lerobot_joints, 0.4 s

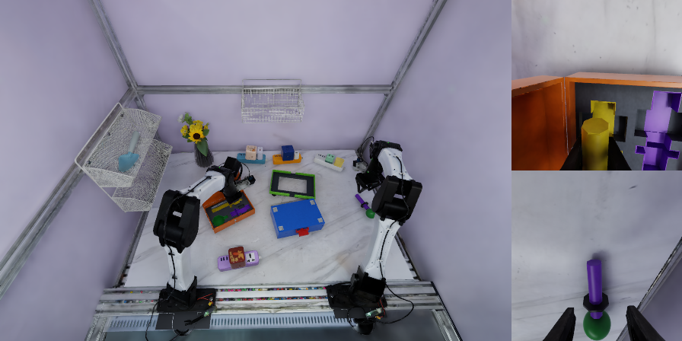R joints -18 134 124 -83 3 -32, 416 -453 78, -7 -3 -100, 23 -97 2, 48. L joints -20 111 83 -46 1 41, 394 148 67, 25 -12 -96, -87 -47 -16, 20. Camera -128 63 874, 64 -1 -77, -2 -100 0
{"right_j1.pos": -18.5, "right_j2.pos": 134.2, "right_j3.pos": 123.9, "right_j4.pos": -82.7, "right_j5.pos": 3.3, "right_j6.pos": -31.6, "right_grip.pos": 52, "left_j1.pos": -20.5, "left_j2.pos": 111.4, "left_j3.pos": 82.9, "left_j4.pos": -46.4, "left_j5.pos": 1.4, "left_j6.pos": 41.1, "left_grip.pos": 22}

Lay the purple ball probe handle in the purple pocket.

{"right_j1.pos": -18.4, "right_j2.pos": 134.7, "right_j3.pos": 123.8, "right_j4.pos": -84.9, "right_j5.pos": 4.0, "right_j6.pos": -32.3, "right_grip.pos": 52, "left_j1.pos": -20.5, "left_j2.pos": 111.4, "left_j3.pos": 82.9, "left_j4.pos": -46.4, "left_j5.pos": 1.4, "left_j6.pos": 41.1, "left_grip.pos": 5}
